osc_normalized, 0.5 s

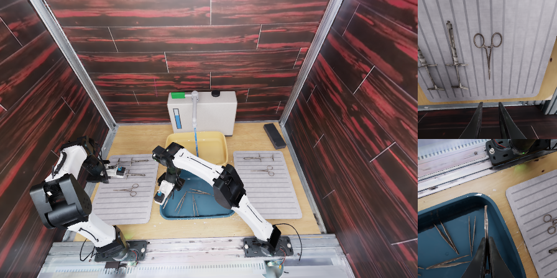R 192 114 119, -41 25 -88, 38 92 8, 7. L 275 410 124, -1 -4 -100, -100 4 1, 24. Camera -125 -57 894, 63 -1 -77, -3 -100 0

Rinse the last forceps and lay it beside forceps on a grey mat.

[0.337, -0.239, 0.015, 0.100, -0.178, -0.422, 1.00, -0.120, -0.288, 0.011, 0.019, 0.009, 0.535, 0.49]
